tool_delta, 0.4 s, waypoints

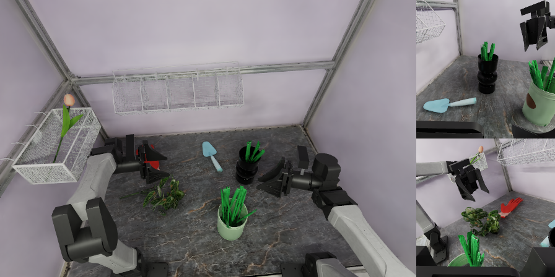R 168 619 329, -95 12 28, 31 36 88, 40. L -173 636 413, 95 18 26, 27 -2 -96, 74. Camera 858, -1 75 66, 100 2 0

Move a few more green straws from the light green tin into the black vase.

R473487512511501506502 L500500500500500500499
